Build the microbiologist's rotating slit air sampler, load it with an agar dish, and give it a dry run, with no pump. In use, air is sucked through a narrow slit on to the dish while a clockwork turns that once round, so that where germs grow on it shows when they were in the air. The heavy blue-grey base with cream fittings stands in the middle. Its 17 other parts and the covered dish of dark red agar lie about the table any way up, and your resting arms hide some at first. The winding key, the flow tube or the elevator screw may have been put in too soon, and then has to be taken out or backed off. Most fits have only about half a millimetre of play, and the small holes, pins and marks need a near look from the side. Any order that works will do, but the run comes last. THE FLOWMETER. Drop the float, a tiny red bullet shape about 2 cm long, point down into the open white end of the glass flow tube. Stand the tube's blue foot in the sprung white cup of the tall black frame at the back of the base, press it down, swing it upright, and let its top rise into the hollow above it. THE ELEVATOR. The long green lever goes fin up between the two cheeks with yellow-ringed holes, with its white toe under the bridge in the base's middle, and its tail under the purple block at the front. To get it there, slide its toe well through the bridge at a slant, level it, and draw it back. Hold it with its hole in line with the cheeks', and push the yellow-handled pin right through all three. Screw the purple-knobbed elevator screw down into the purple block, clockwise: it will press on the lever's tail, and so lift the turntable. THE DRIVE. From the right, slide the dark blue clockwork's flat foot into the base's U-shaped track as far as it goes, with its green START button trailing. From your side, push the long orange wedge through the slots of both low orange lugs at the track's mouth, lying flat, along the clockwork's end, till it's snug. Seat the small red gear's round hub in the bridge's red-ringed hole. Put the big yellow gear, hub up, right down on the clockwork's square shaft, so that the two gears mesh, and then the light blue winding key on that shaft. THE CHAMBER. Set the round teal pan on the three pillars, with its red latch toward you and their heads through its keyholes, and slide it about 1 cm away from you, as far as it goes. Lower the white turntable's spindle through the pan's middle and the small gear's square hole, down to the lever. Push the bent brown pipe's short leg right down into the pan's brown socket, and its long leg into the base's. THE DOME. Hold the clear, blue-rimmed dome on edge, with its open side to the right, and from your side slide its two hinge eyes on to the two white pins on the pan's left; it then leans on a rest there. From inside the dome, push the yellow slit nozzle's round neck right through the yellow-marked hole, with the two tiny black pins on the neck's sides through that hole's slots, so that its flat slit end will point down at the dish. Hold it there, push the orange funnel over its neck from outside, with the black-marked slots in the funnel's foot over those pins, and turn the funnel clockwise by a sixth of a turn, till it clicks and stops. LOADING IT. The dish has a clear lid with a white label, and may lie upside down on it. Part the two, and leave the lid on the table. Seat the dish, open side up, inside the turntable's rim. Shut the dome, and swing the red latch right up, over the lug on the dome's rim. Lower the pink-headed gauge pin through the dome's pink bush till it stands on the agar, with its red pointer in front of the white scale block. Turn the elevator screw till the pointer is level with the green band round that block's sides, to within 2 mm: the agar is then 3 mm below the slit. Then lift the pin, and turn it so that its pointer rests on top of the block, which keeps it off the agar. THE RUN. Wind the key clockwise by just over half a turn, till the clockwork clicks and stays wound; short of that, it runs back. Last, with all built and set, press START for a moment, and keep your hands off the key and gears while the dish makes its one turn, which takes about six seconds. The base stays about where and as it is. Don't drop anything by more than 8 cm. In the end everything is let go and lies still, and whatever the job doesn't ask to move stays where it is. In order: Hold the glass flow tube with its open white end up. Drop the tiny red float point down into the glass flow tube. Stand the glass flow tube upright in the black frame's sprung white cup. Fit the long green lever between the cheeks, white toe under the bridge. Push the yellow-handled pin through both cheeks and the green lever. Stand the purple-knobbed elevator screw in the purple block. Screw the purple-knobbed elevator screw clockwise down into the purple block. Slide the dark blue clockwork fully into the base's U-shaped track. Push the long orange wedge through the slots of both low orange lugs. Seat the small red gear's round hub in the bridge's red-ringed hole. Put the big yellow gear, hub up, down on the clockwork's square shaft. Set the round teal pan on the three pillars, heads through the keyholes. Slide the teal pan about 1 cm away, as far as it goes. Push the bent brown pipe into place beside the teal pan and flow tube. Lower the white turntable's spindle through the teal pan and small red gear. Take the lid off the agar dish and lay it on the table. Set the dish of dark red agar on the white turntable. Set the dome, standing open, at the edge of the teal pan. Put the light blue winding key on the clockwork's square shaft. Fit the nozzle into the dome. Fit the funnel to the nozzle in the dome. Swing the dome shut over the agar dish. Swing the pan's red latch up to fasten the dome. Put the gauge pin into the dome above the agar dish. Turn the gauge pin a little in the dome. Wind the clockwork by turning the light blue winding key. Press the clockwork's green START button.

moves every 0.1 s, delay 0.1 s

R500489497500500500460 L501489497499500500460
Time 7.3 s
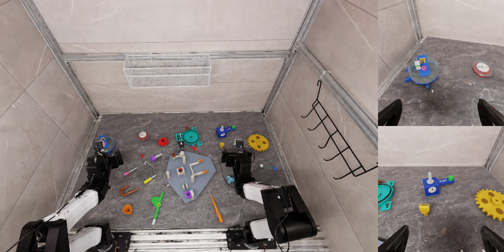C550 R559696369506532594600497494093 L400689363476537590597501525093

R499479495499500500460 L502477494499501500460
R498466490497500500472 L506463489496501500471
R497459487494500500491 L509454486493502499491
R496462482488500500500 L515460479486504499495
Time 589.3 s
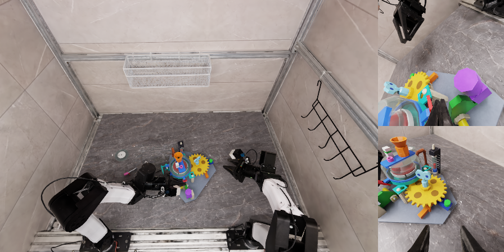C550 R544690346427542554559499581040 L495701326594531511489563423000

L500486505503500497500
L500488504503500497500
L500495503
hold
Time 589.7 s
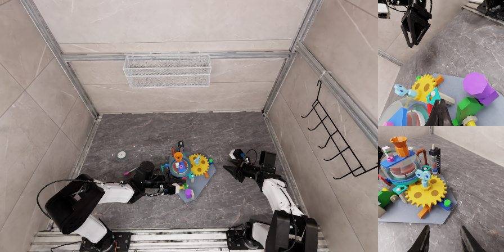C550 R544690346427542554559499581040 L495697327595528512491565425000

L499503499
L499504499
L499504499
L499504499
L499504499
L499504499
L499504499
L499504499
L499504498
L499504499
L499504499
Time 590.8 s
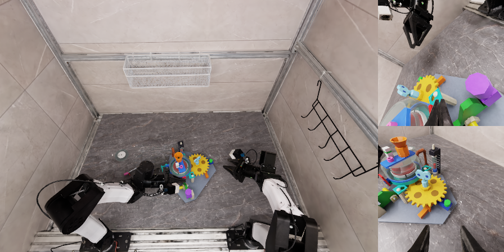C550 R544690346427542554559499581040 L495696328596527512491566425000

L499504499
L500504499
L500504499
L500504499
L500503499
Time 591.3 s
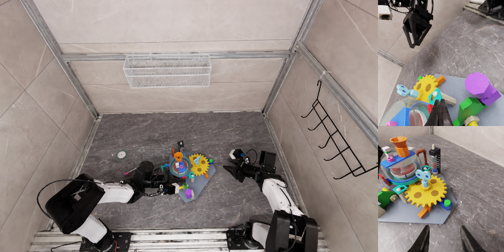C550 R544690346427542554559499581040 L495697328595527512491565425000

L500502499
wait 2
L500501501
L499502504
L498503506
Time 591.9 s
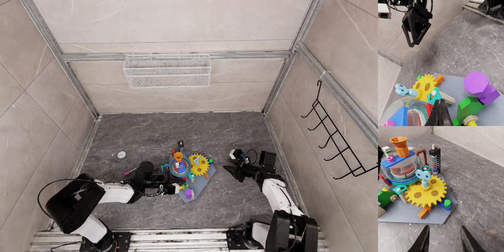C550 R544690346427542554559499581040 L495698328595528512491565425000

L498501508
L499498506
L500497506
L500497506
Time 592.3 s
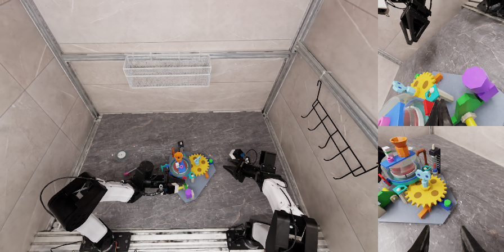C550 R544690346427542554559499581040 L494699328595528511490564424000

L500497506
L501497506
L501497506
L501497506
